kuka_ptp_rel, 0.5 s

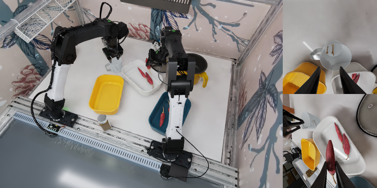R joints 20 122 111 -70 -31 0, 392 -69 147, -5 54 -84, 37 -77 -52, 22. L joints -24 124 110 -74 -8 -75, 404 155 105, 8 11 -99, 78 -62 0, 46. Camera -252 -246 842, 53 18 -83, 33 -94 0

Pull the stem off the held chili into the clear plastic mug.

R: PTP_REL {A1 -0.69, A2 0.17, A3 0.23, A4 0.42, A5 0.29, A6 1.76}
R: GRIP(19.3)
L: PTP_REL {A1 -14.48, A2 -21.60, A3 -38.05, A4 51.34, A5 7.92, A6 -1.05}
L: GRIP(46.3)
